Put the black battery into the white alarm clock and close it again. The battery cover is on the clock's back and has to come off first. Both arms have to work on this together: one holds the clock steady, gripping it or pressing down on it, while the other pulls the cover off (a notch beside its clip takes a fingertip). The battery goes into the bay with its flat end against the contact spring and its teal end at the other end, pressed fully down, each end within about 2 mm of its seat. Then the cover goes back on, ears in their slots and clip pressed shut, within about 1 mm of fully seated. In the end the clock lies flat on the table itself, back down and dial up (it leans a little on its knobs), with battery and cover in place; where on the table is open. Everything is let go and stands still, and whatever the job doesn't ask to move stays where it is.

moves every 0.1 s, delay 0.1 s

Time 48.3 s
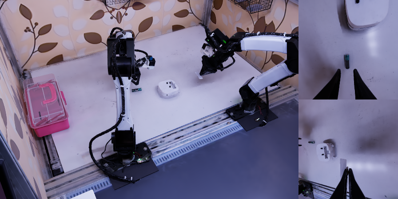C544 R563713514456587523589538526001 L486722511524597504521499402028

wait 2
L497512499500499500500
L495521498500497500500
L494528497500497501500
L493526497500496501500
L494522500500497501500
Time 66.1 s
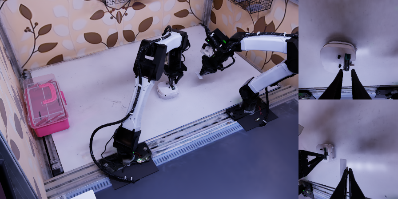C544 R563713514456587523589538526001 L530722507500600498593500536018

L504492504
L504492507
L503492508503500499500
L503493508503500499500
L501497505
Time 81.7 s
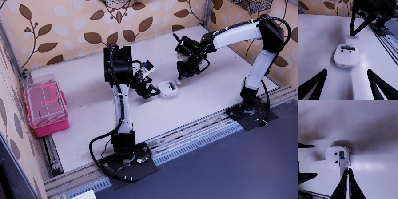C544 R537717509467591524592526529001 L509720502583546531538493408091

R488499504504502500500 L502489504508508493500
R488500504503501500500 L501490503507507493500
R491500503503501500500 L502490502505506493500
R493498504503501500500 L502489501504505493500
R495497503503501500500 L501489502503504494500
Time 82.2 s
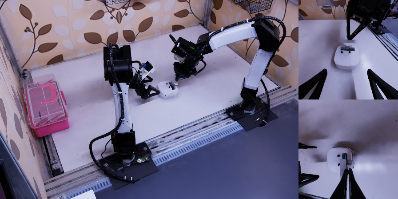C544 R534718509467591525592526529001 L509721502586543529533498406091

R496497504503501500500 L501489502502503494500
R497497504503501500500 L501489503502503494500
R497498504503501500500 L501491501501502495500
R498498503 L502494500501502496500
R498499502 L501497499
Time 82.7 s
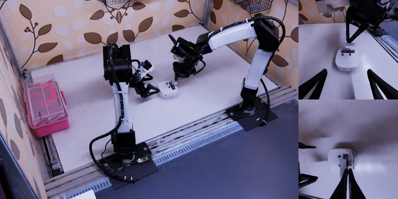C544 R534717510467591526592525529001 L509718503588539528530499405091

hold
hold
hold
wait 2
L505512504
L510523507500500502500
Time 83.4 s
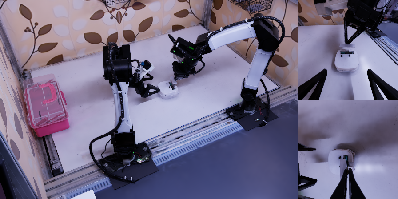C544 R533717510467590528592525529001 L509718503589537527529498404091

L518525509
L523521508
L519512507
L516509508501498502500
L513509508500497502500
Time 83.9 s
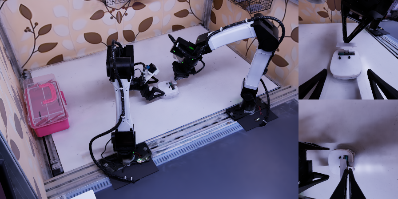C544 R533717510467590528592525529001 L516724505590536524527498404092

L512511506499497502500
L512510505499497502500
L510509504499497502500
L508509504499497502500
L508509503499497502500
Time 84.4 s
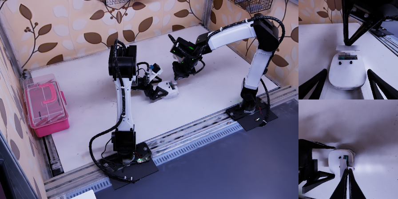C544 R533717510467590528592525529001 L520726507590536525527498404092

L509510503499497502500
L508508502500497503500
L505507502500497503500
L502506501500497502500
L501506501499497502500
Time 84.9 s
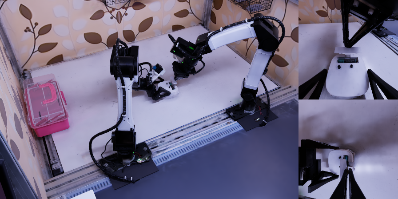C544 R533717510467590528592525529001 L522727508590537525527499404092

L501506500499497502500
L501506500499498502500
L501505500
L500503500
hold
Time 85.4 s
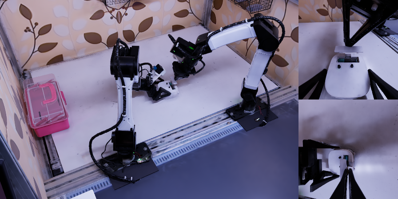C544 R533717510467590528592525529001 L523728508589538526529498404092

hold
hold
hold
hold
L500500500500500500460
L500500500500500500460
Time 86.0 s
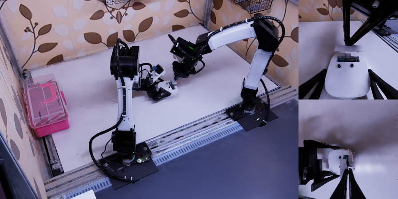C544 R533717510467590528592525529001 L522728508588538527529498404090

L500500500500500500460
L500500500500500500460
L500500500500500500460
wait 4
R499503500499501501500
R498506501498501502500
R498509502497501503500
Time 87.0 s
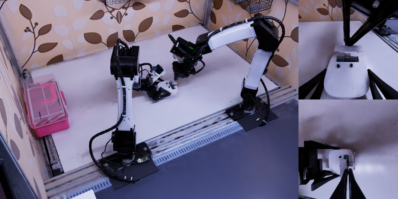C544 R532717510466590528592526529001 L522728508588538527529498404088

R499512502496501503500
R502513501497501502500
R504515501
R504515501
R504513501
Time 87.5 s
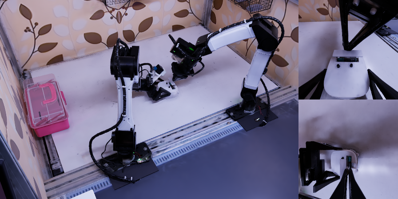C544 R531719510462589526591530529001 L522728508588538527529498404088

R505510502
R506508502
R506507501
R507508501
R507508501
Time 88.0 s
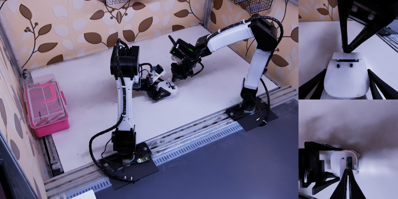C544 R530720510462589525591531529001 L522728508588538527529498404088

R506507501
R504504501
R502502500
hold
hold
